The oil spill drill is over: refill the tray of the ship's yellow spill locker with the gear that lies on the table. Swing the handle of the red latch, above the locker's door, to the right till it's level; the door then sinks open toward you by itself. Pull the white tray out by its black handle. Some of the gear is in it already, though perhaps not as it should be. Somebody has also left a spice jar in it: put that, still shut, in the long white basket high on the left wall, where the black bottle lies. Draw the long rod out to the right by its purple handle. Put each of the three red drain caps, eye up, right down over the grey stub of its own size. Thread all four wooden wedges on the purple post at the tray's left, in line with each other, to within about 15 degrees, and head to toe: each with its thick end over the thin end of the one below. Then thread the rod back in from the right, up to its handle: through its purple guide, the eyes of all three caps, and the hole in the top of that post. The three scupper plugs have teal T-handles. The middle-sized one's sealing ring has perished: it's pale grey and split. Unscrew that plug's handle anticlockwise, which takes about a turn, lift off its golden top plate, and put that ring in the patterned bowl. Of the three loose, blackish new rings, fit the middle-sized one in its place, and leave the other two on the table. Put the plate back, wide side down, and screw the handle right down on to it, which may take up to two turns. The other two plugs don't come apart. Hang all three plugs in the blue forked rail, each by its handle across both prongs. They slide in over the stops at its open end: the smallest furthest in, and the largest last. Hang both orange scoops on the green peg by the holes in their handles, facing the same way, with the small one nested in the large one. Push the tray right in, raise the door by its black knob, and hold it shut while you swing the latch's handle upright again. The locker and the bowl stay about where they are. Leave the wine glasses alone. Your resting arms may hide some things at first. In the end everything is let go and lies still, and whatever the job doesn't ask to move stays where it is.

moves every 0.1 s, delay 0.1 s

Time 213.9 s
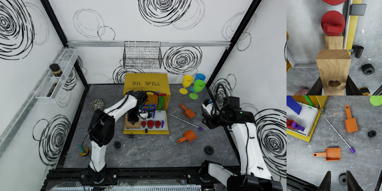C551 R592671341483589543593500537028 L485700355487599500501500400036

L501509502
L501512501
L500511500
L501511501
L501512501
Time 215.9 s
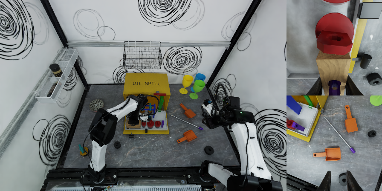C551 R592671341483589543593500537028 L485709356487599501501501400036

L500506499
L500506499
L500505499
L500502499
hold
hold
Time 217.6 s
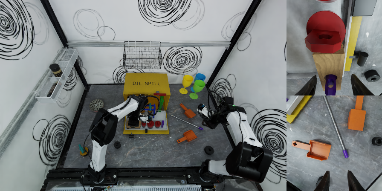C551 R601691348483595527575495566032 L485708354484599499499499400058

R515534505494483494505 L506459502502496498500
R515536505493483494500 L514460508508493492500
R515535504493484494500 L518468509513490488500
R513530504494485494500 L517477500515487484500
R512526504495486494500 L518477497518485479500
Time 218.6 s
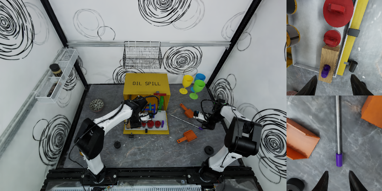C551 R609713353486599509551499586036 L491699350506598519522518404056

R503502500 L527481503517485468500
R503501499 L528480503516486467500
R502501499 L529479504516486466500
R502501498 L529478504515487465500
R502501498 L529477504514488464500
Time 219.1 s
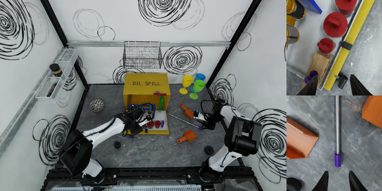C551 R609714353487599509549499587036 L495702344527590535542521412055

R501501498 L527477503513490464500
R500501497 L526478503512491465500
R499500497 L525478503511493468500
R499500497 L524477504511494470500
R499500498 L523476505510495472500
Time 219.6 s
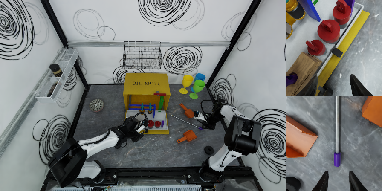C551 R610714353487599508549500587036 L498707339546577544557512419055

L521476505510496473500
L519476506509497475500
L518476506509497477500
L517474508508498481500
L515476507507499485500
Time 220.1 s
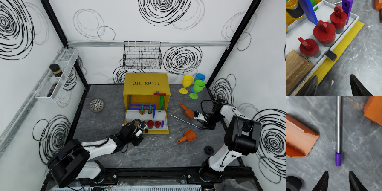C551 R610714353487599507549500587036 L500709337557566549563504422055

L512480507505499489500
L509486504504500491500
L507490503503500492500
L506491502502500493500
L507488503503500493500
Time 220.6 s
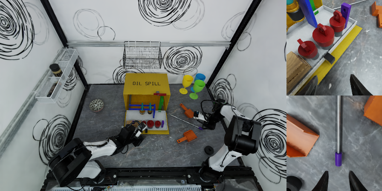C551 R610714353487599507549500587036 L502709337560562551563502423055

L507485504503500493500
L508485505503500493500
L507485505503500493500
L507485505504500493500
L507484505504500493500
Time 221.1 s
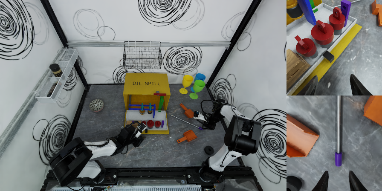C551 R610714353487599507549500587036 L501710336560563550563501423055

L507484506504500494500
L508483506504500494500
L507484506503500494500
L506486505503500495500
L505488504503500496500
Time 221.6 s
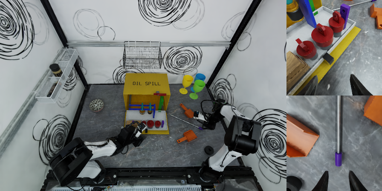C551 R610714353487599507549500587036 L502709336562561550563500423055

L503490504502500498500
L502493503
L501495502
L501499501
hold
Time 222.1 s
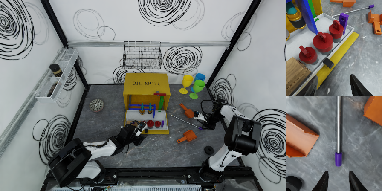C551 R610714353487599507549500587036 L503706337564557552563500423055

L499502500
L499503500
L499503499
L499503499
L499503499
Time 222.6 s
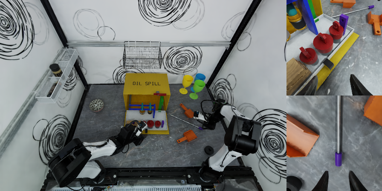C551 R610714353487599507549500587036 L503706337563557552563500423055

L499502500
hold
hold
R501504502501501499500
R502508504
R502515505502502499500
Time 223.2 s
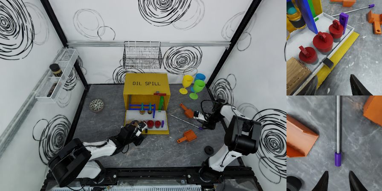C551 R610714353487599508549500587036 L503706337563558551563500423055

R501520503502503499500
R500521501501503499500
R499520499
R499517499
R498516497
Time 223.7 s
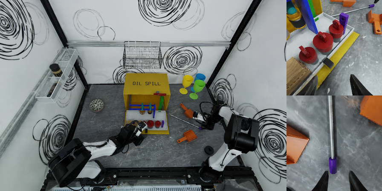C551 R611719355488599510550497586036 L503706337563558551563500423055

R497515496
R497513495
R496512493497500500500
R495511491496500501500
R495511491496500501500
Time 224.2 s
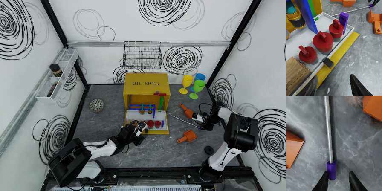C551 R611722356489599511551496586036 L503707337563558551563500423055

R495509492496500501500
R496507493
R496506493
R496505493
R496505493
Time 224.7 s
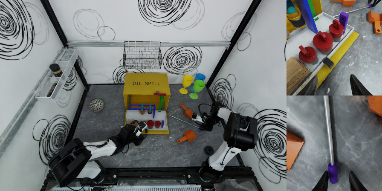C551 R611723355488599509551498586036 L503707337563558551563500423055

R496505494
R498504495
R499502497
hold
hold
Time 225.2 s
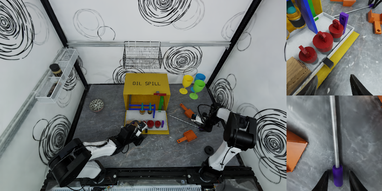C551 R610725354488599507551500586036 L503707337563558551563500423055

hold
hold
R500500500501500500470
R500500500501500500470
R500499501501500500486
R500499501501500499493
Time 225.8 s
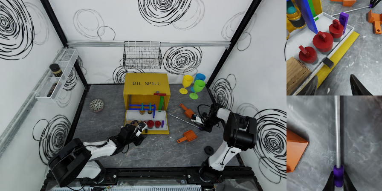C551 R610725353488599507551500586015 L503707337563558551563500423055

R500499501501500499493
R500499501501500500493
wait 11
R500493499499499500490
R499487496498499500490
R498472494497492501490
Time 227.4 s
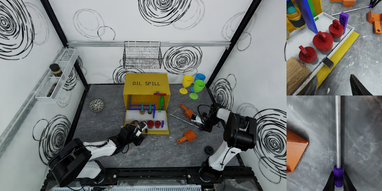C551 R609725353488599507551500586014 L503707337563558551563500423055

R497458492496486502490
R498458495497485502490
R499462497498480502490
R499467496498476502490
R500472498499475502490
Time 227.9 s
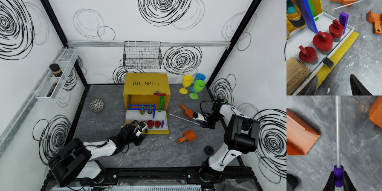C551 R610713353487599505538501592014 L503707337563558551563500423055

R501475501500475502490
R501483500499477502490
R501488500498479502490
R501495500498482503490
R501501500497485503490
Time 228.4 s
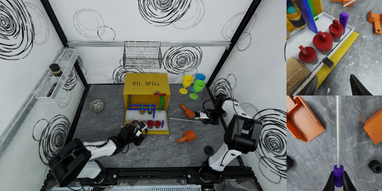C551 R610706356487599504512497599014 L503707337563558551563500423055

R496503499497489503490
R493502498497493503490
R490501498497496502490
R489501498497498502490
R490501498497499502490
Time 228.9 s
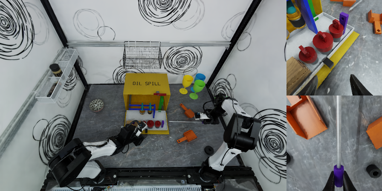C551 R610707356486599503503498600015 L503707337563558551563500423055

R490501496497499502490
R491501495497499503490
R492501495497499502490
R493500495497500502490
R495500495497500502490
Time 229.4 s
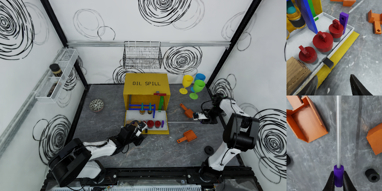C551 R607707357486599502500498600015 L503707337563558551563500423055

R496500495498500502490
R496500495498501502490
R496500496498501502490
R497499497
R497498497
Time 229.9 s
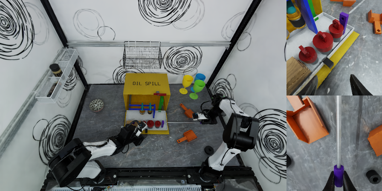C551 R607707356486599501500499600015 L503707337563558551563500423055

R498499497
R498499498
hold
hold
hold
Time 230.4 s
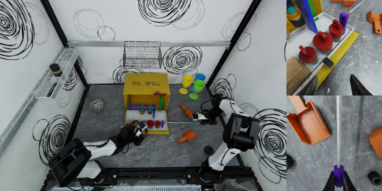C551 R606707355484599500501500600015 L503707337563558551563500423055

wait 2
R499499501
R498499501
R496500502
R494500502
R492500501
R492500501
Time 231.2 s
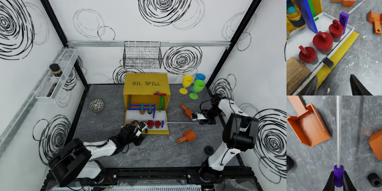C551 R604707356484599499500501600014 L503707337563558551563500423055

R494500501
R496500500
R497500499
hold
hold
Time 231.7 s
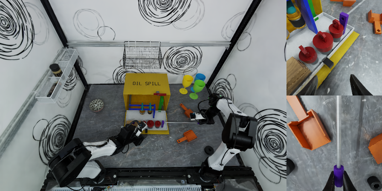C551 R602707356484599499500501600014 L503707337563558551563500423055

hold
hold
hold
R501500502
R501500502
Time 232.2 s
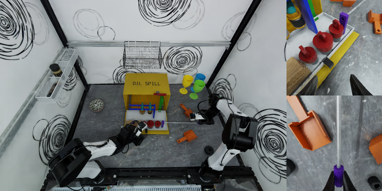C551 R602707355484599499501501600014 L503707337563558551563500423055

hold
hold
hold
R499501500499500500509
hold
R497500500
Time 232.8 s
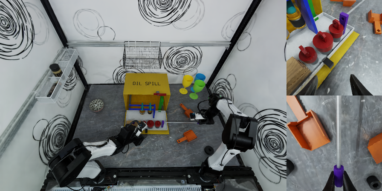C551 R602707356484599500501500600015 L503707337563558551563500423055

R495500500
R493500500
R493500500
R492500500
R492500499
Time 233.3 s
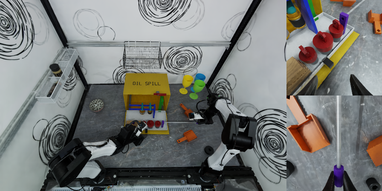C551 R600707356484599500500500600015 L503707337563558551563500423055

R493501499
R492500499
R492500500
R492499501
R492499501
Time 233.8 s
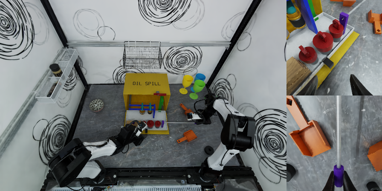C551 R597708356484599499500501600015 L503707337563558551563500423055

R492500500
R492500500
R491500500
R491500501
R492500501
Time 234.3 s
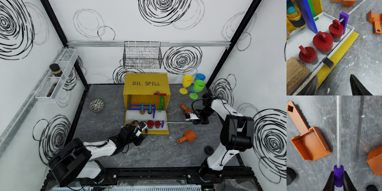C551 R594708356484599499500501600015 L503707337563558551563500423055

R492500501
R492499500
R493499500
R493499500
R492500501
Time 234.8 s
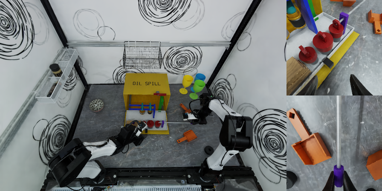C551 R590708356484599499500501600015 L503707337563558551563500423055

R492500501
R492500501
R492500501
R493500501
R492500501
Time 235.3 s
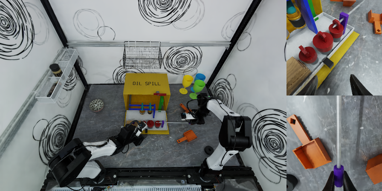C551 R587708356484599499500501600015 L503707337563558551563500423055

R492500501
R493500500
R493499500
R492499501
R493499501
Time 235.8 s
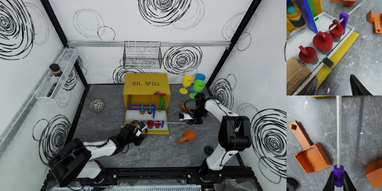C551 R584708356484599499500501600015 L503707337563558551563500423055

R492500501
R492500501
R493499501
R493499501
R493499501
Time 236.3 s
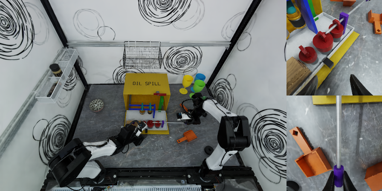C551 R580708356484599499500501600015 L503707337563558551563500423055

R493500501
R492499501
R492499501
R492499501
R493499502
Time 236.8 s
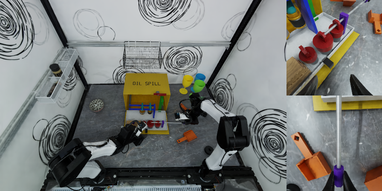C551 R577708355484599499501501600015 L503707337563558551563500423055

R492499502
R493499502
R492499502
R492499502
R493499502
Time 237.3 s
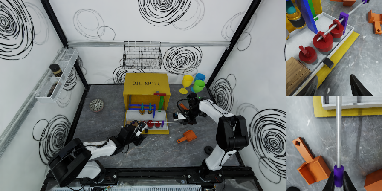C551 R574708355484599499501501600015 L503707337563558551563500423055

R492499502
R492500502
R493500502
R494499503
R495499502
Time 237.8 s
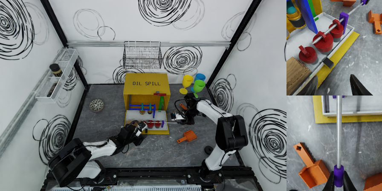C551 R570708355484599499501501600015 L503707337563558551563500423055

R497499502
R498500503
R499499503
R500500503
R500499503
R500499503
R500500503
R500499503
R500500503
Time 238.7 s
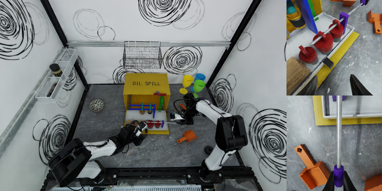C551 R569708355484599499501501600015 L503707337563558551563500423055

R501500502
R501501502
hold
hold
hold
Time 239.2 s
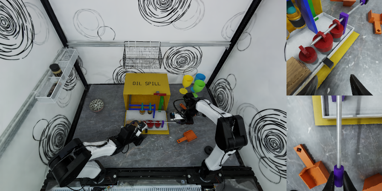C551 R569707356484599500501501600015 L503707337563558551563500423055

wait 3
R499501500
R497500500
R495500501
R492500501
R492501500
R491501500
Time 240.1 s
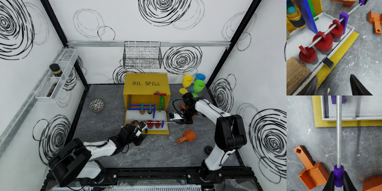C551 R568708356484599499500501600015 L503707337563558551563500423055

R491501500
R492501500
R491500500
R491500500
R492500500
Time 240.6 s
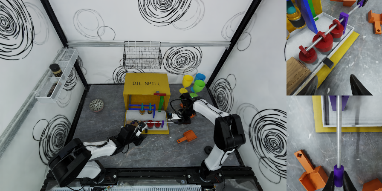C551 R565708356484599499500501600015 L503707337563558551563500423055

R492500500
R492500500
R492500500
R491500500
R491501500
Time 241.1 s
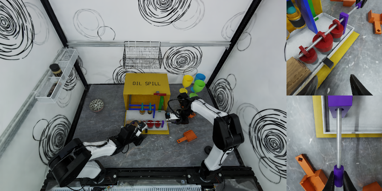C551 R561708356484599499500501600015 L503707337563558551563500423055

R492501500
R491501500
R491500500
R491500500
R492500500
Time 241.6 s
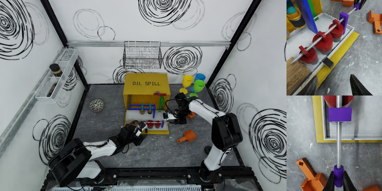C551 R558708356484599499500501600015 L503707337563558551563500423055

R492501500
R492501500
R491501500
R491500500
R492500500
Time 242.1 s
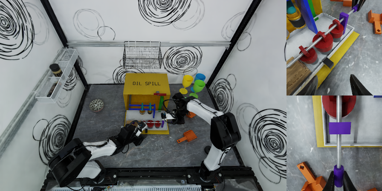C551 R555708356484599499500501600015 L503707337563558551563500423055

R493501500
R495501500
R497501500
R498501500
hold
